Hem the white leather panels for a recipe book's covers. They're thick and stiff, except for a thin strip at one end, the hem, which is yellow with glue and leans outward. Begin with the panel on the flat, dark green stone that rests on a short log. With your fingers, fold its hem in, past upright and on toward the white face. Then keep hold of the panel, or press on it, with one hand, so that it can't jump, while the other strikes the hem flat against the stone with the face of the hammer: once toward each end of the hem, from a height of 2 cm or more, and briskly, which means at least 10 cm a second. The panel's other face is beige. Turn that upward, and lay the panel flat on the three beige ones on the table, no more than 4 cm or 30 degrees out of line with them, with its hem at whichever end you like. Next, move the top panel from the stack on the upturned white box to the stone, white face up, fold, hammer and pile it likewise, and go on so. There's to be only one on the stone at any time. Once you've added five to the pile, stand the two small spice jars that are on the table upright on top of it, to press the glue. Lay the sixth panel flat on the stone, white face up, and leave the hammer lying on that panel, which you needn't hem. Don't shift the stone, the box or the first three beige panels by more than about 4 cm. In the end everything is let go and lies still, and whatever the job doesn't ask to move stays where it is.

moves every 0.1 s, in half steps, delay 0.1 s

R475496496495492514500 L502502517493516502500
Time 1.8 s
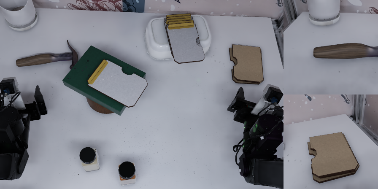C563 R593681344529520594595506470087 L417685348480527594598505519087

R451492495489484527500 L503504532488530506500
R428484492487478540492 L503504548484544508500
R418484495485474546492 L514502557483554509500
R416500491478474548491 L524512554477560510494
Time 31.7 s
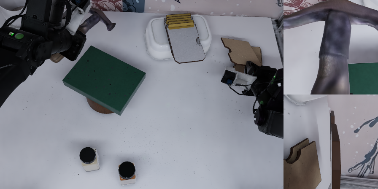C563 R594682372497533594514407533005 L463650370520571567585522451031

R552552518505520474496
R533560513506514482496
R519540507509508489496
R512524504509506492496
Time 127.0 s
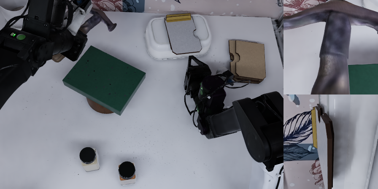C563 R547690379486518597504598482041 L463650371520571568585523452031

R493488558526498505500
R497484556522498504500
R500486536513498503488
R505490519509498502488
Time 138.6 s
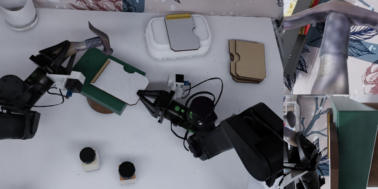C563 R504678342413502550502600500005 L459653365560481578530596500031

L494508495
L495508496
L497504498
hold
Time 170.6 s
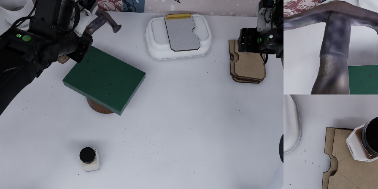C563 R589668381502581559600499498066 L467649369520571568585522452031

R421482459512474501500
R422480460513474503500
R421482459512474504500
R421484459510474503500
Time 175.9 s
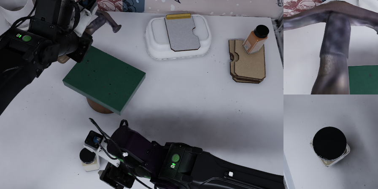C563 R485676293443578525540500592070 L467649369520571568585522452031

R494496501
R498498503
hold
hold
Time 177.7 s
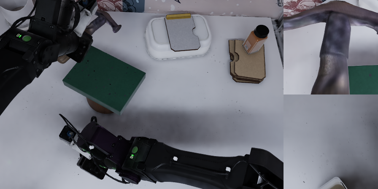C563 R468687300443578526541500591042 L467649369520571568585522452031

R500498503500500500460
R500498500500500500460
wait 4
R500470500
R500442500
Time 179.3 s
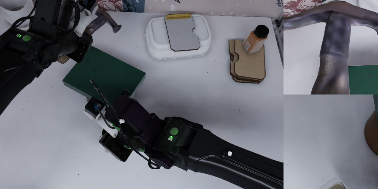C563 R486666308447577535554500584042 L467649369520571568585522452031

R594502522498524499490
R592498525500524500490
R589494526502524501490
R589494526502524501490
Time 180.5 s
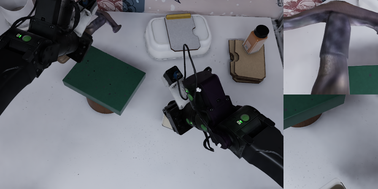C563 R528666326467578553584499554042 L467649369520571568585522452031

R568502530500514503490
R564500532500514503490
R562498535500514503490
R561498539500514503490
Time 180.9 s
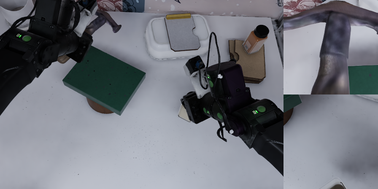C563 R539666332473578556589499545042 L467649369520571568585522452031

R559498545502514501490
R556492551503514502490
R554486554505514504490
R555482560506514505490
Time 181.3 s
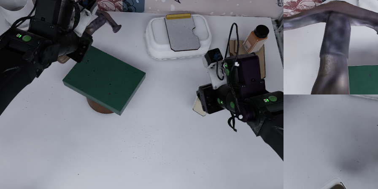C563 R552668340482580557595499532042 L467649369520571568585522452031

R555482560509514505490
R554484562509514505490
R554482562509514505490
R555480566510514503490
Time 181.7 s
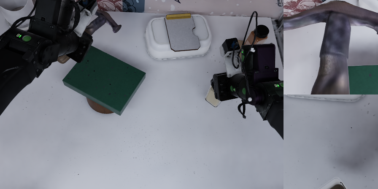C563 R563668348488580558598499521042 L467649369520571568585522452031

R557480567510516503490
R558480565510516503490
R559482564509516502490
R561482565509518502490
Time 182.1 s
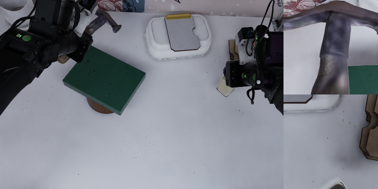C563 R574668357495580560600499510042 L467649369520571568585522452031

R562484563509518502490
R564484562509520502490
R566488561509522502490
R569488561507524501490
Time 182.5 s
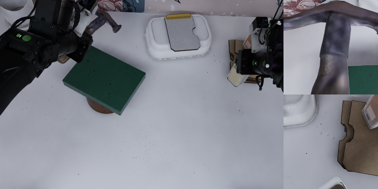C563 R584668366500580561600499500042 L467649369520571568585522452031

R567496554507522501490
R560500546507520501490
R550504534506518499490
R532496527507512501490
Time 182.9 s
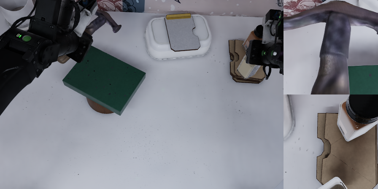C563 R593669373506579561600500491042 L467649369520571568585522452031

R528492526508510499490
R528488526510510500490
R529490528510510500490
R528492526508510499490
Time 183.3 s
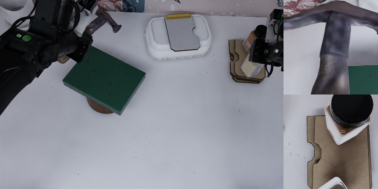C563 R598671375509580560599500485042 L467649369520571568585522452031

R524492524508508499490
R521492522508508499490
R521490522508508499490
R524490521508508499490
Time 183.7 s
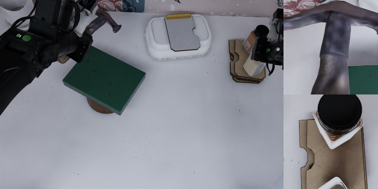C563 R600672377511580559598500482042 L467649369520571568585522452031

R520488520508506499490
R515488517508506499490
R509486515508504499490
R506486515508504499490
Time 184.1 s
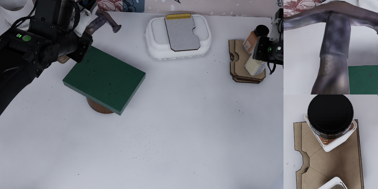C563 R602673377512580559598500481042 L467649369520571568585522452031

R507486513508502499490
R507486513508502499490
R506488512506502499490
R505490509
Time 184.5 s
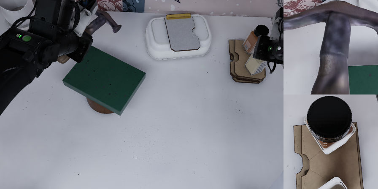C563 R602672378512579560598500480042 L467649369520571568585522452031

R504494505
hold
R501504498
R501504498
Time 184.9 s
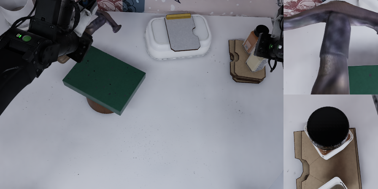C563 R603671380513578562598500479042 L467649369520571568585522452031

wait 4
R498516499
R498532499
R498540499
R498546496
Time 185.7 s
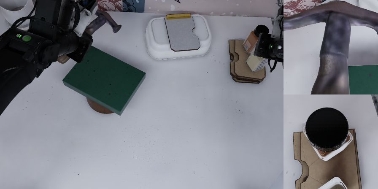C563 R603671380513577562598500479042 L467649369520571568585522452031

R498536496
R498522496
R498512496
R499512494
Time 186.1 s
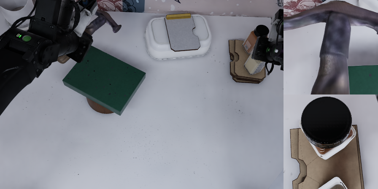C563 R603675380513578562598500479042 L467649369520571568585522452031

R498514493
R498514493497500500519
R498512493497500500519
R498506496500500500518
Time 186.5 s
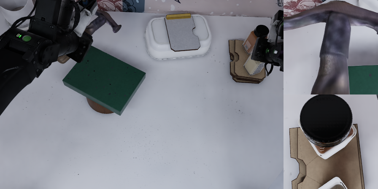C563 R603676380513577562598500479051 L467649369520571568585522452031

R497510490
R497510488
R497504490
R498496493497500500506
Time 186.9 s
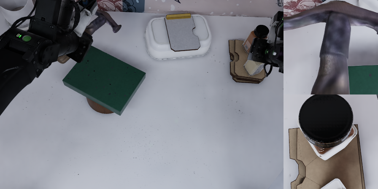C563 R603677380513577562598500479060 L467649369520571568585522452031

R498494493497500500506
R498462493
R498428496
R483418499507490488500
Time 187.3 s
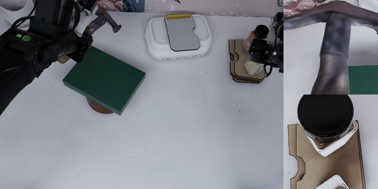C563 R603678379513578561598500479065 L467649369520571568585522452031

R466426502512480474500
R452454493513472464500
R438472498513466457500
R440482506515464454500
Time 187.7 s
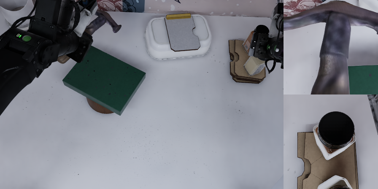C563 R599667378516574565599491486065 L467649369520571568585522452031

R446478511519466452500
R448470515522466452500
R448466515525466451500
R447464517526466450500
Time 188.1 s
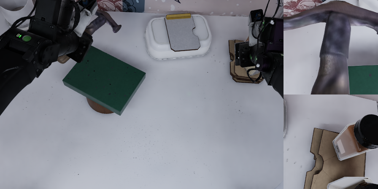C563 R590669377518568571596471503065 L467649369520571568585522452031

R445464516526466450500
R444464517527466452500
R444464517527464452500
R443466514527464452500
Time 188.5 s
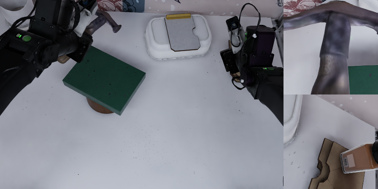C563 R581669377518558580585450516065 L467649369520571568585522452031

R442468513527464452500
R439472514527466452500
R439474514528466454500
R442480513529466452493
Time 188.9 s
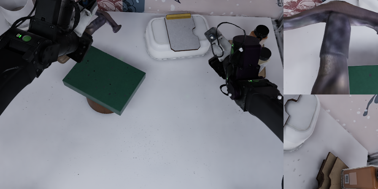C563 R572670377515548587568432526065 L467649369520571568585522452031

R443486512528464454493
R445494513527464452491
R442504513525464454495
R439518514524462453492
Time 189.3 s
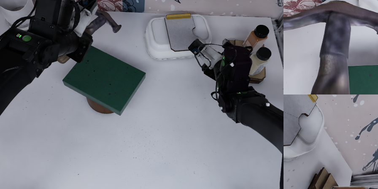C563 R566670377509535593547416527056 L467649369520571568585522452031

R436526511521462453494
R449512511518470466500
R450506509519470469495
R451502508519472472495
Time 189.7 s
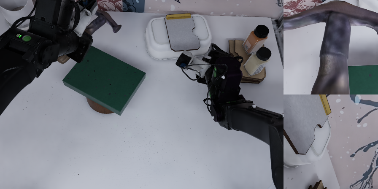C563 R560674377502528596525407527048 L467649369520571568585522452031

R451512505516472472500
R458516503510478477500
R462512503509480482494
R465510503509480485494
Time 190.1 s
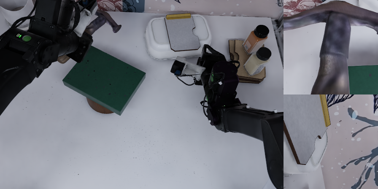C563 R556675378496523597512403523043 L467649369520571568585522452031

R463516502508480483500
R463522499506480482500
R463522499506480482500
R463520499507480485500
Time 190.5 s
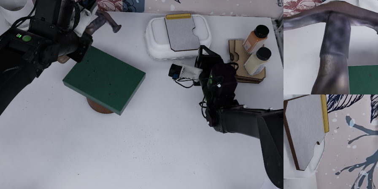C563 R554676378492520598504402520039 L467649369520571568585522452031

R468516498504484488500
R473512499503488492500
R476510499502490497500
R478512498501490498500
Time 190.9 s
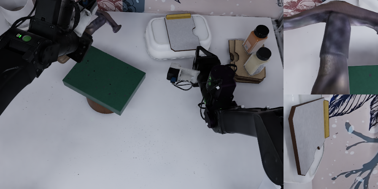C563 R552677378490519598498402519039 L467649369520571568585522452031

R480514500500492497500
R480516500500492497500
R483514499500494497500
R488506499
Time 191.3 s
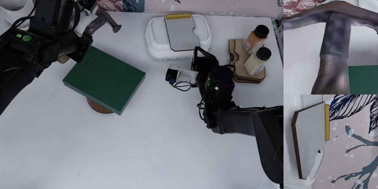C563 R550678378487519597497402518039 L467649369520571568585522452031

R496500499
hold
hold
hold
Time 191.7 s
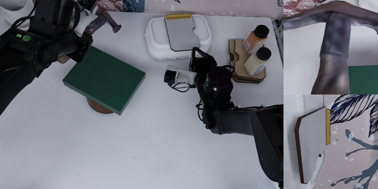C563 R549678378486518597496402518039 L467649369520571568585522452031

hold
R499520512504502501500
R496540525509502502500
R493554538513504503500
R493542548518506503500
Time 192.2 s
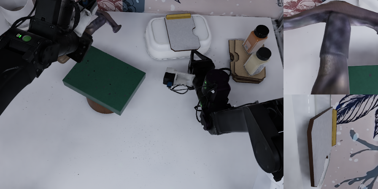C563 R549685379486519597496402519039 L467649369520571568585522452031

R492504559526506505500
R493480568531506506500
R496470568529506505500
R498472564525506504500
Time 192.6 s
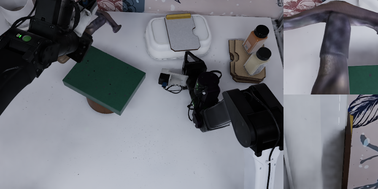C563 R547694387486512598497401512039 L467649369520571568585522452031

R503476545516506502490
R508480529512506501490
R511482516509506502466
R510484513509506502471
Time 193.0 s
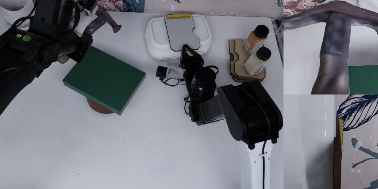C563 R545692393486505599498400505020 L467649369520571568585522452031

R510482513509506502490
R511486511506506502500
R511458511504506501500
R511428511504506501500
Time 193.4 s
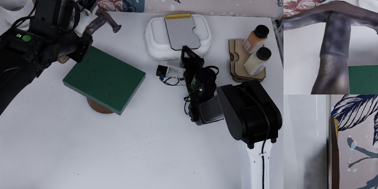C563 R545691393486502599499400502005 L467649369520571568585522452031

R511418511504506501496
R495406491504498501496
R479400468507490501496
R464404452507484501496
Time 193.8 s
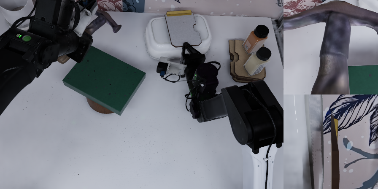C563 R545685392485505599498400504005 L467649369520571568585522452031

R464420462509484502496
R459420461509482502496
R459420455508480503496
R454414445506478502496
